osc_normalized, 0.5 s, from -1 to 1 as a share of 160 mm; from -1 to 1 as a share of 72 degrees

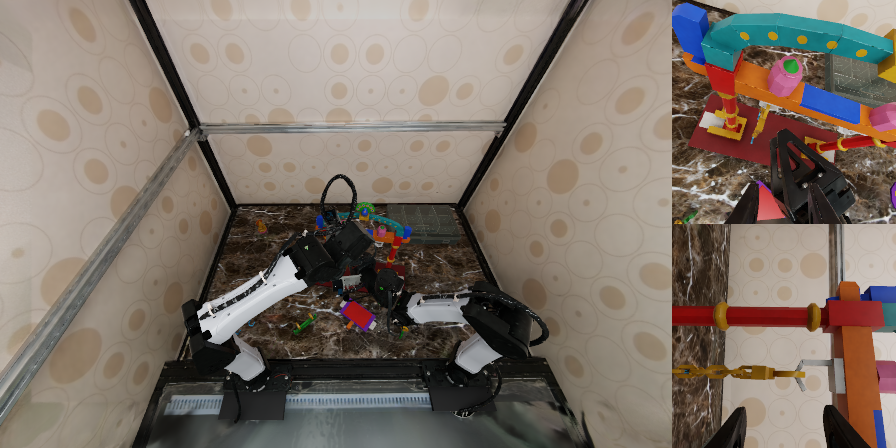R 317 11 215, 86 51 -3, 3 1 100, 48. L 265 38 325, 70 -18 -69, 3 -96 29, 29. Camera -126 71 897, 65 -2 -76, -2 -100 0

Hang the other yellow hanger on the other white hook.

[-0.051, -0.007, 0.000, 0.003, -0.003, 0.006, -0.05, 0.000, 0.000, 0.000, 0.000, 0.000, 0.000, 0.34]
